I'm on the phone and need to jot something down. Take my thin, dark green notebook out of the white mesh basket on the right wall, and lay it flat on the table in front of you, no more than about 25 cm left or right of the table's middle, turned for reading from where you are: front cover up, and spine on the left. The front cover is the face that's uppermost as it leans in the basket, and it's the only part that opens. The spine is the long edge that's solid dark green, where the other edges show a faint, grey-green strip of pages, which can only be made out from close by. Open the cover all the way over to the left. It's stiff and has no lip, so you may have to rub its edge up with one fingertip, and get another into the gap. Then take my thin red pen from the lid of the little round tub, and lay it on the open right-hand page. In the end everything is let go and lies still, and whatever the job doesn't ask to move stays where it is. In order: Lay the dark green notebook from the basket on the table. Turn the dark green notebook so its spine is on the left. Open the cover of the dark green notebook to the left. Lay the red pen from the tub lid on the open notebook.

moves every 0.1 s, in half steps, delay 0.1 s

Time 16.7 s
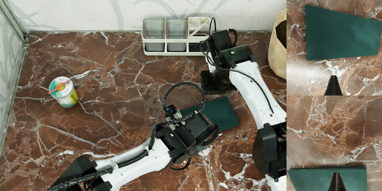C564 R534746373482597514598517512000 L517746331522591536589466531000

L502502496
hold
L500504500
hold
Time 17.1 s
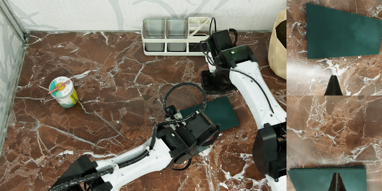C564 R534746373482597514598516513000 L517746330521591535589467532000

hold
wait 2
R500510500 L506512504
R502522502 L512524505502502500500
R504540500 L512540505
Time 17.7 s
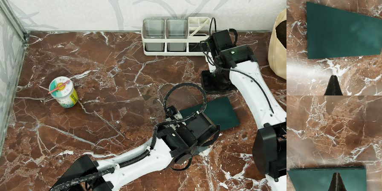C564 R534747373482597514598516512000 L517747330521592534589468532000

R504554500 L510546505
R504552502 L504542506
R502536508506502502500 L496542504
R503524510508500502500 L490540503
